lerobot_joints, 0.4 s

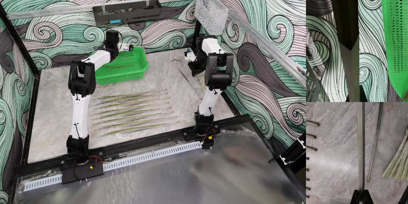R joints -16 87 73 -68 -6 -30, 285 -362 150, 17 7 -98, 26 -97 -2, 6. L joints -29 127 108 -2 -23 93, 593 47 233, 94 -8 -32, -30 23 -93, 2. Camera -509 94 929, 63 -17 -75, -26 -97 0
{"right_j1.pos": -15.9, "right_j2.pos": 86.7, "right_j3.pos": 72.9, "right_j4.pos": -68.2, "right_j5.pos": -6.3, "right_j6.pos": -29.5, "right_grip.pos": 6, "left_j1.pos": -28.6, "left_j2.pos": 127.0, "left_j3.pos": 108.3, "left_j4.pos": -2.3, "left_j5.pos": -23.3, "left_j6.pos": 93.1, "left_grip.pos": 3}

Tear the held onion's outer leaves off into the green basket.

{"right_j1.pos": -19.8, "right_j2.pos": 91.2, "right_j3.pos": 66.4, "right_j4.pos": -60.5, "right_j5.pos": -2.7, "right_j6.pos": -24.5, "right_grip.pos": 4, "left_j1.pos": -24.5, "left_j2.pos": 130.6, "left_j3.pos": 105.0, "left_j4.pos": -3.1, "left_j5.pos": -23.6, "left_j6.pos": 96.6, "left_grip.pos": 1}
